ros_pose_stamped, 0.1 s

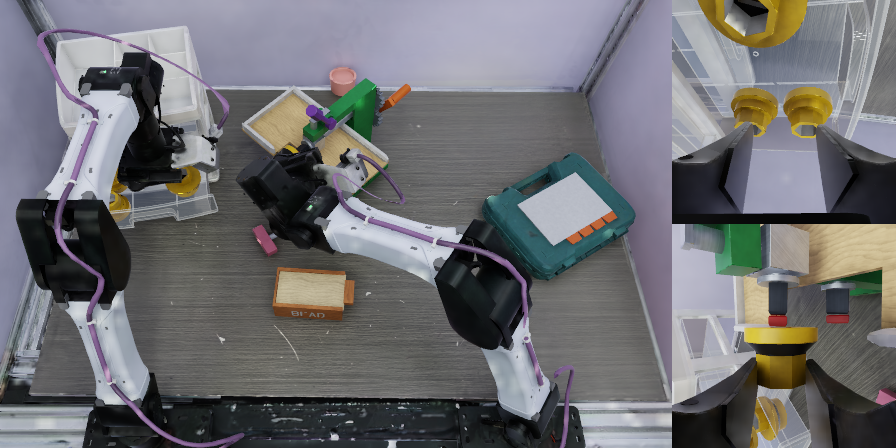R 411 83 179, 90 -8 -43, -42 -40 -81, 33. L 409 342 161, 10 6 -99, -99 -4 -10, 47. Camera -153 4 980, 49 -1 -87, -1 -100 0
right_pose: {position: {x: 0.4111, y: 0.0830, z: 0.1792}, orientation: {x: -0.695, y: 0.481, z: -0.465, w: 0.264}}
right_gripper: {position: 0.0329}
left_pose: {position: {x: 0.4094, y: 0.3416, z: 0.1612}, orientation: {x: -0.723, y: 0.689, z: -0.013, w: 0.056}}
left_gripper: {position: 0.0470}

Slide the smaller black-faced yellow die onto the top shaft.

right_pose: {position: {x: 0.4109, y: 0.0814, z: 0.1817}, orientation: {x: -0.694, y: 0.482, z: -0.464, w: 0.266}}
right_gripper: {position: 0.0211}
left_pose: {position: {x: 0.4093, y: 0.3416, z: 0.1611}, orientation: {x: -0.723, y: 0.689, z: -0.012, w: 0.056}}
left_gripper: {position: 0.0462}
